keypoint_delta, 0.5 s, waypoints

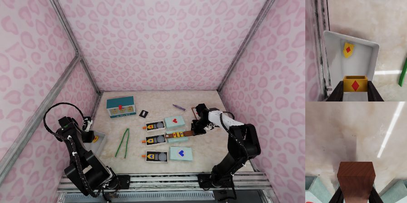R 289 844 408, -21 98 -3, 13 0 -99, 34. L -393 758 333, 0 94 33, 100 1 -2, 35. Camera 893, 0 77 64, 100 0 0

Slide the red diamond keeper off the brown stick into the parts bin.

R500500500504500467496500534 L497506501462503492532503489
